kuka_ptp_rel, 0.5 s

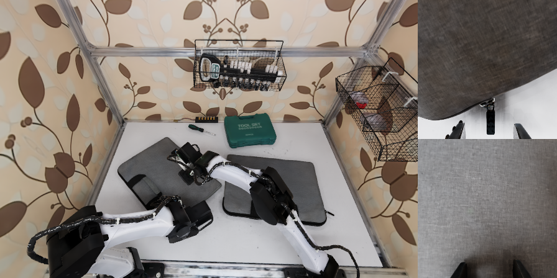R joints 51 140 117 -37 1 1, 374 156 46, 33 38 -87, 77 -64 1, 40. L joints -58 79 38 -47 -14 -79, 142 151 32, 21 10 -97, 36 -93 -1, 41. Camera -100 30 853, 64 4 -76, 3 -100 -2

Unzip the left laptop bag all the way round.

R: PTP_REL {A1 0.01, A2 0.06, A3 0.12, A4 -0.13, A5 -0.01, A6 0.06}
R: GRIP(40.0)
L: PTP_REL {A1 0.07, A2 0.01, A3 -0.14, A4 0.20, A5 0.00, A6 0.07}
L: GRIP(40.3)
